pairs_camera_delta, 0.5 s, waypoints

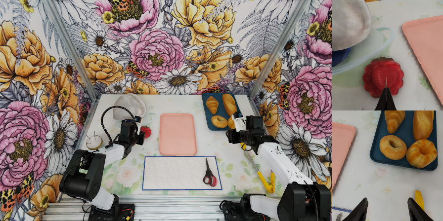R 351 119 873, -11 -2 99, 99 -14 11, 59. L -146 129 956, 26 -16 95, 95 21 -22, 0. Camera 886, -1 -65 -76

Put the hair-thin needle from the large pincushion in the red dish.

R: position x=+0 y=+0 z=+0 grip=+1 | L: position x=+7 y=-1 z=+31 rotation rx=+6.7 ry=-3.4 rz=-4.8 grip=-1
